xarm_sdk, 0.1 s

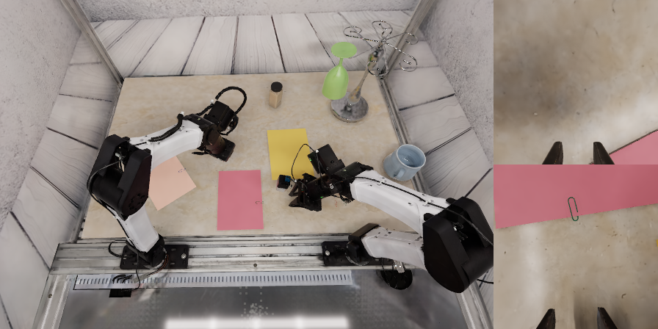R 161 -125 48, 3 54 -84, 99 -13 -5, 34. L 335 101 54, 27 -12 -95, -50 -87 -3, 22. Camera -122 9 825, 47 1 -88, -1 -100 -2
right.set_servo_cartesian([161.1, -124.6, 47.7, -176.8, -32.8, 80.7])
right.set_gripper_position(302)
left.set_servo_cartesian([335.5, 101.2, 54.0, -178.2, -17.4, -30.5])
left.set_gripper_position(196)

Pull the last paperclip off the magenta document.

right.set_servo_cartesian([169.8, -82.2, 56.7, -179.0, -35.8, 85.9])
right.set_gripper_position(307)
left.set_servo_cartesian([371.7, 97.9, 65.9, -179.6, -19.1, -29.4])
left.set_gripper_position(193)
